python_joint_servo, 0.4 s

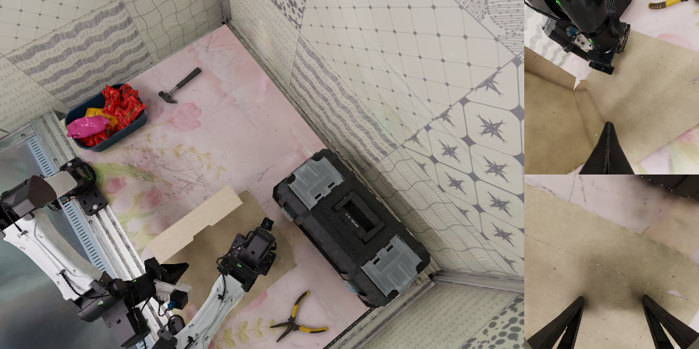R joints 19 99 54 -27 -1 -6, 327 -189 16, 27 12 -96, 41 -91 0, 80. L joints -89 118 92 -54 -53 -32, 144 -114 122, 79 -9 -61, -50 -66 -55, 0. Camera 329 -209 938, 16 21 -96, 80 -60 1
right.servo_j([0.326, 1.727, 0.939, -0.477, -0.022, -0.109])
right.gripper.move(0.080)
left.servo_j([-1.554, 2.066, 1.611, -0.935, -0.926, -0.566])
left.gripper.move(0.000)

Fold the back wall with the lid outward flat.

right.servo_j([0.325, 1.763, 0.923, -0.441, -0.025, -0.116])
left.servo_j([-1.556, 2.093, 1.632, -0.989, -0.965, -0.602])
